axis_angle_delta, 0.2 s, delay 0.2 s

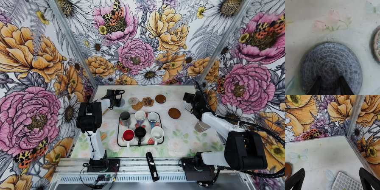R 437 -346 204, 90 -28 -35, -27 -96 6, 93. L 495 283 22, 56 -14 -82, -22 -98 1, 30. Camera -65 58 794, 65 -1 -76, -1 -100 0

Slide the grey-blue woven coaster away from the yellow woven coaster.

right position: 0.0 0.0 0.0
left position: -0.5 0.6 1.8; rotation: 0.67 0.55 -0.50 0.9; gripper: 3.0
